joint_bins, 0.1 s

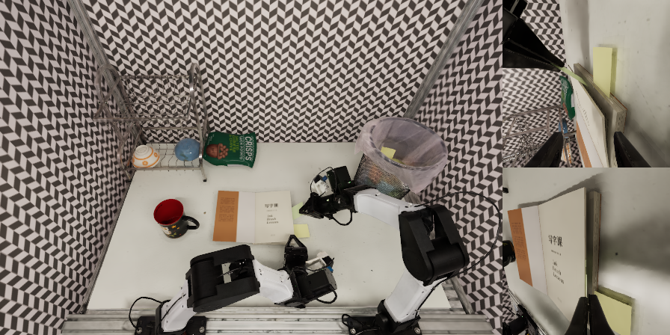R joints 16 102 61 -22 -35 27, 352 -107 65, 20 64 -75, 1 -76 -65, 0. L joints -78 120 61 3 -68 37, 238 -60 51, 95 -1 -32, -32 2 -95, 45. Camera -115 69 877, 63 1 -77, 0 -100 -1

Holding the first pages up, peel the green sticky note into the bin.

128 128 128 129 129 128 0 128 128 128 128 128 128 128
